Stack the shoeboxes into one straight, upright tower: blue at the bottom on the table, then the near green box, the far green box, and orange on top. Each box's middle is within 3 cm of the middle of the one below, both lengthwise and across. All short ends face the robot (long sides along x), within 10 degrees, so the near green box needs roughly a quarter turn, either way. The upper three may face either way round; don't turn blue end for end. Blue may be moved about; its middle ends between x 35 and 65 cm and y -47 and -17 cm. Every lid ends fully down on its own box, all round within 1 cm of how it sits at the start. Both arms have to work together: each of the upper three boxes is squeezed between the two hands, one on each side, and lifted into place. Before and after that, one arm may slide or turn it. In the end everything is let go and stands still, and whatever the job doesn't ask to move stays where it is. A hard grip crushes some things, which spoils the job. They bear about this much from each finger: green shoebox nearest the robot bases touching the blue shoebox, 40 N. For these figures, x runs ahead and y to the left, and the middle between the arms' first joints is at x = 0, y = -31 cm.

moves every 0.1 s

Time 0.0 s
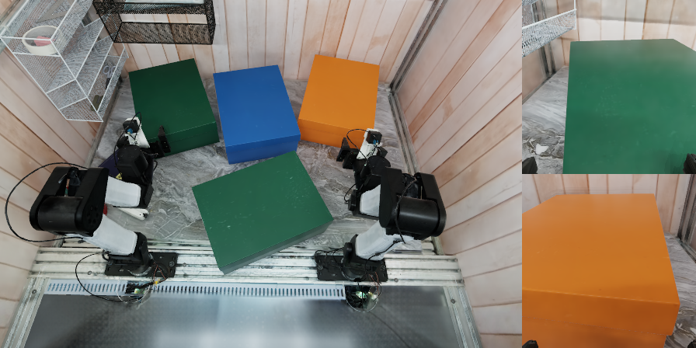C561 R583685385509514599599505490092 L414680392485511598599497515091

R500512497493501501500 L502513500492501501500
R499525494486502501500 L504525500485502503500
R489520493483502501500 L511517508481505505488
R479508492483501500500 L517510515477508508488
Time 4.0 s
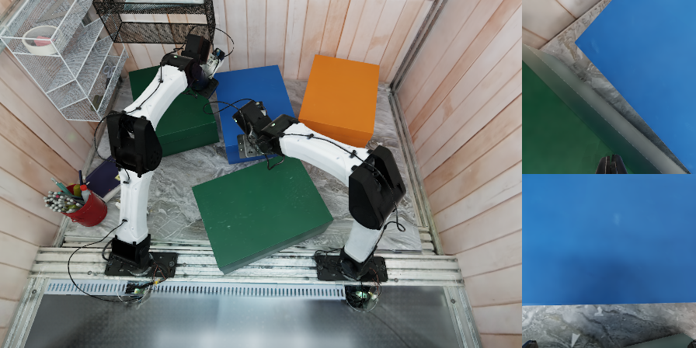C561 R503680377491584554599499517092 L458677435502582558582532452000

R498499498 L502504499
L501502500
hold
hold
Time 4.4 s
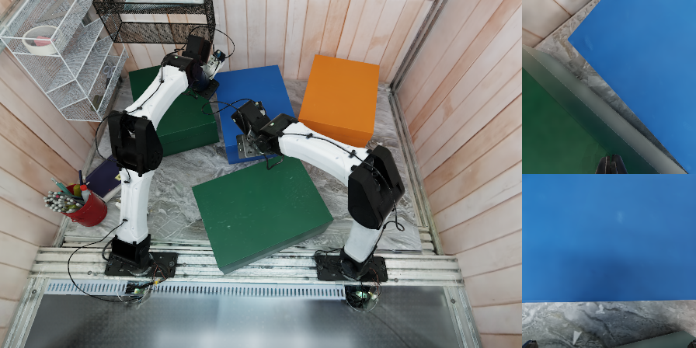C561 R503680376492584553599499517092 L458679435503583556581531451000

hold
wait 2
R498501501500499501500 L501501501
R496503502 L501502502501499501500
R492513504498498501500 L504512507500499501500
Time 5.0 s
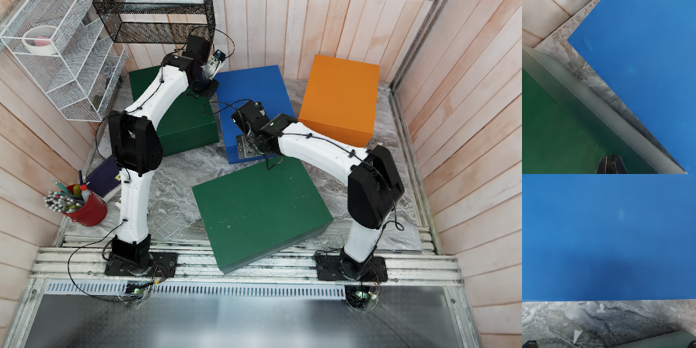C561 R503681376492585553598499517092 L459679435503583556581531450000

R489522507497498500500 L506522511499499502500
R489526510496498499500 L511529513497500500500
R491525512496499499500 L514530511497500499500
R494513514498500500500 L517516512499503493500
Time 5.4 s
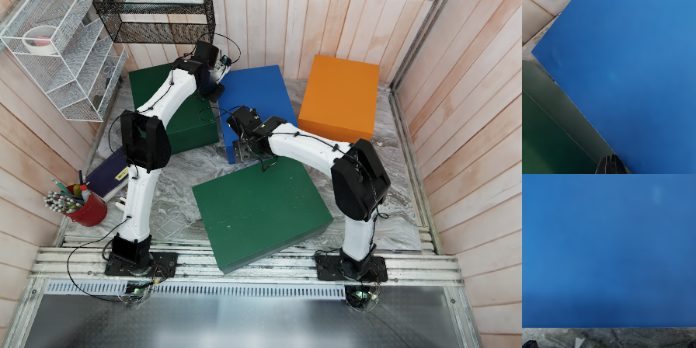C561 R500690377493588547598497519092 L462687439503584554580530448000

R496504514500502501500 L520502513502505486500
R499498516502504502500 L519492521507507482500
R501497516502506501500 L515489528511507480500
R501498520503509501500 L512493532515508486500
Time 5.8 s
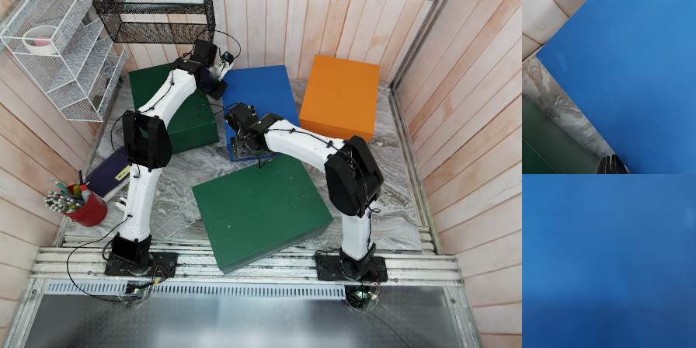C561 R498690380493588547599499517092 L467686444517580558580522445000

R500499524504511500500 L509499532516508492500
R502499527506512500500 L514506529516511500500
R504498528508513500500 L516507527515513505500
R506497524508510499500 L514507521511511505500
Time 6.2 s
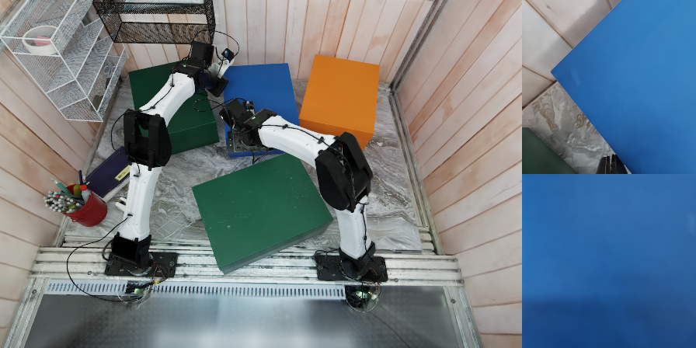C561 R496691386496587550600500508092 L468688452523572566576529442000

R506497521508509499500 L515503519510510504500
R506496519507507499500 L515495517511510502500
R505497518507507500500 L516491516511509501500
R505497517507506500500 L515492514510508501500
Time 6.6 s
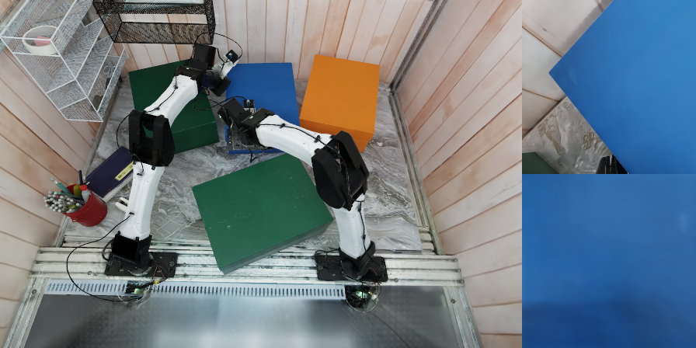C561 R496691388499585553600499503092 L470688456526567569571536439000

R505497516506505500500 L515492513509507500500
R504497515506505500500 L514493510508506500500
R504497515505504500500 L512498507506506500500
R503497515505504500500 L511502505505505500500
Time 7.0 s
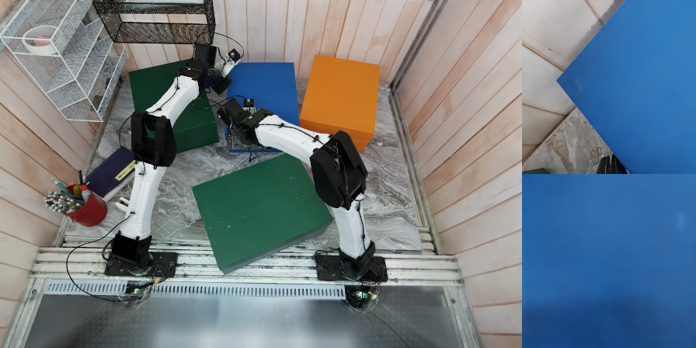C561 R496691389500584554600499502092 L472687459527564572568540438000

R503497515505504500500 L510505504503505499500
R504497514505504499500 L509506502502504499500
R504497513504503499500 L508507501501503499500
R505497512504503499500 L507506500
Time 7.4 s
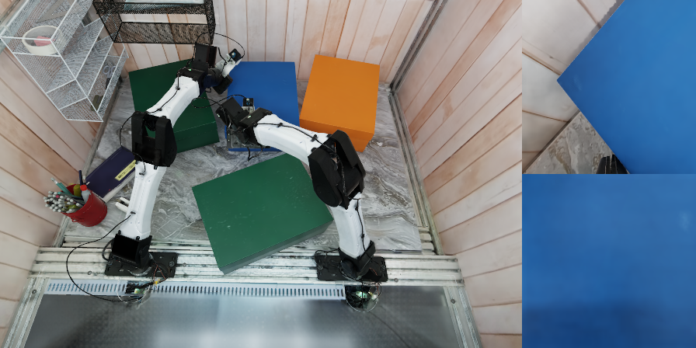C561 R495691390501584555600499501092 L473687459529562573567542438000

R505497511504502499500 L507506500
R506497510504502499500 L507506500
R506497510504502499500 L507506500
R506498509504502499500 L506507499
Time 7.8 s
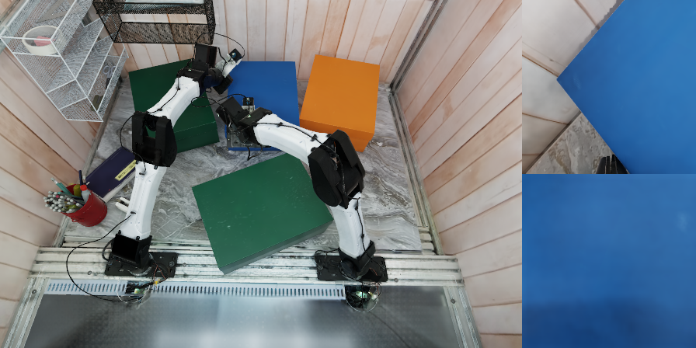C561 R495691391501583555600499500092 L473687460529562573566542438000

R505498508503502499500 L505507499
R504499505 L503506498
R502501502 L502504498
L501502498
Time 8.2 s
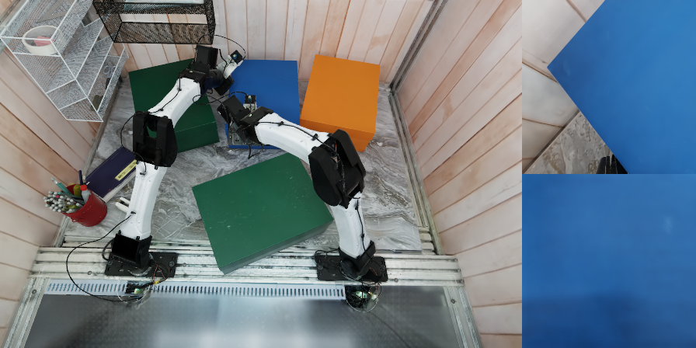C561 R497690393503582558600498498092 L474689460531562573566541437000

hold
R500502499
R500502499
R500502499
R500502498
R499502498
R500502499
R500502499
R500502499
R500502499
R500502499
R500502499
R500502499
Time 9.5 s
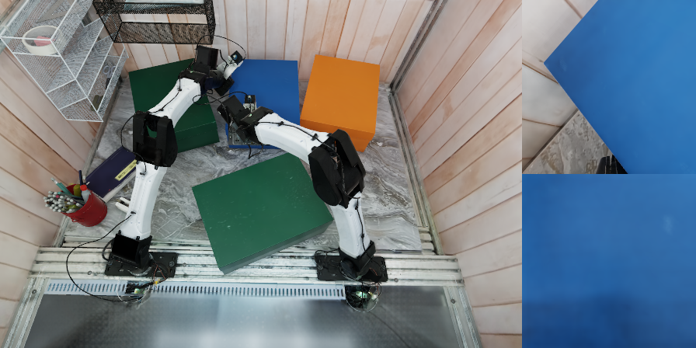C561 R497690393503582558600498498092 L474689459531562572566541437000

R499501499
R500501499
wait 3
R501500495 L498498500
R503500492498501499500 L497497500
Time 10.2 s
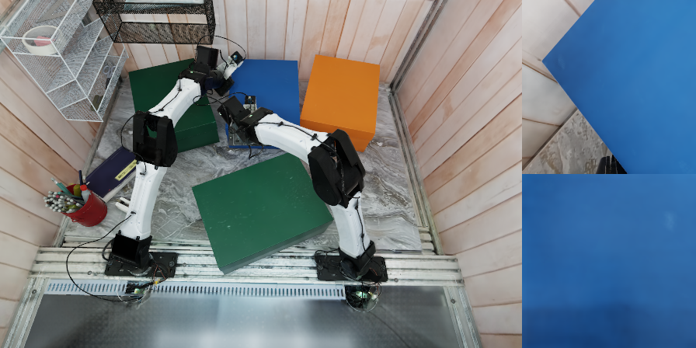C561 R497692393503582557600497498092 L474690459530563572566541437000

R503489486498500499500 L494489493499501500500
R501474481498499499500 L491480487499502500500
R503466475498496501494 L492471475496506499500
R504456472499492503494 L493460467495509498500
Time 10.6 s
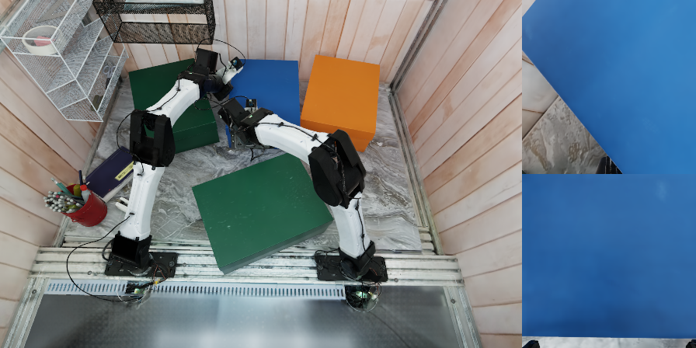C561 R499691390505584554600494499088 L474692453532569565563537431000

R502452472500491505500 L493454469497509497500
R509460467499489504486 L493454466497509496500
R514473462497487502486 L493461463496510496500
R520482457495486500493 L491468459494510497500
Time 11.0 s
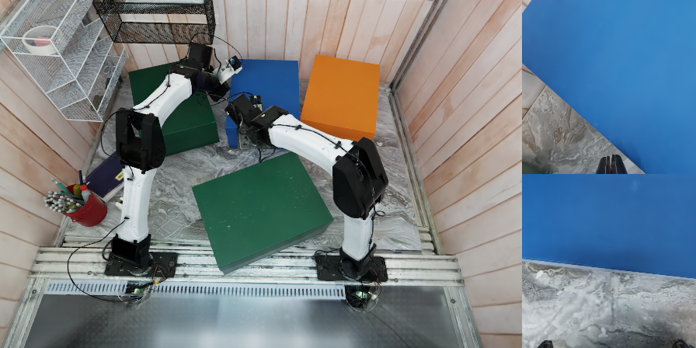C561 R502682381497584553600498508073 L475683440540572556555530422000

R512483468496489501500 L490474472496507497500
R512482468497489502482 L490476471496507497500
R514484466497488502482 L491477467495508497500
R520486458496487501490 L491477458494510497500
